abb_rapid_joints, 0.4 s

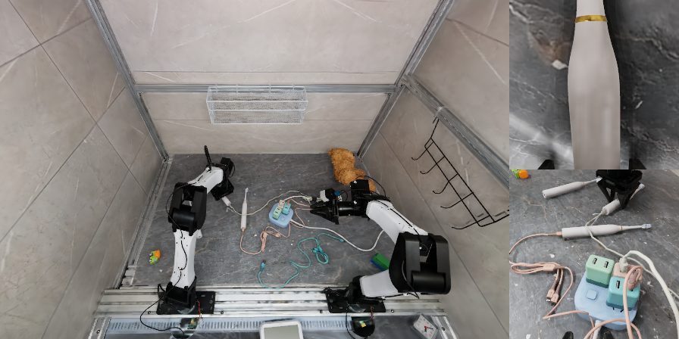R joints -5 84 52 -41 -67 -72, 287 -175 168, 19 91 -37, 98 -21 -1, 19. L joints -13 127 97 -53 -8 -47, 450 221 17, 15 11 -98, 56 -83 -1, 45. Camera -121 67 886, 65 -1 -76, -1 -100 1
T_ROB_R: MoveAbsJ [-5.1,84.1,51.7,-40.9,-67.1,-71.8], vmax, fine, tool0;
T_ROB_R: g_MoveTo 18.5;
T_ROB_L: MoveAbsJ [-13.0,127.3,97.4,-52.8,-8.4,-46.6], vmax, fine, tool0;
T_ROB_L: g_MoveTo 45.4;

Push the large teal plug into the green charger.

T_ROB_R: g_MoveTo 17.1;
T_ROB_L: MoveAbsJ [-17.1,112.1,84.8,-50.1,-8.1,-45.9], vmax, fine, tool0;
T_ROB_L: g_MoveTo 45.9;
